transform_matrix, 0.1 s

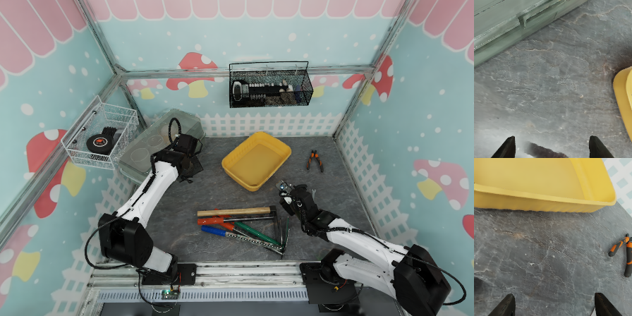R 287 -185 115, 82 8 -57, 43 -75 50, 61. L 353 241 197, 46 8 -89, 46 -87 16, 59. Camera -122 42 882, 62 0 -78, -1 -100 0
right matrix: 0.389 0.428 0.816 0.287 0.654 -0.752 0.082 -0.185 0.649 0.502 -0.572 0.115; gripper: 0.061
left matrix: 0.760 0.465 0.455 0.353 0.485 -0.871 0.080 0.241 0.433 0.160 -0.887 0.197; gripper: 0.059

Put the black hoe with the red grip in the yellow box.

right matrix: 0.349 0.517 0.782 0.275 0.740 -0.664 0.108 -0.159 0.575 0.541 -0.614 0.122; gripper: 0.054
left matrix: 0.744 0.587 0.318 0.330 0.600 -0.797 0.067 0.248 0.292 0.141 -0.946 0.198; gripper: 0.053
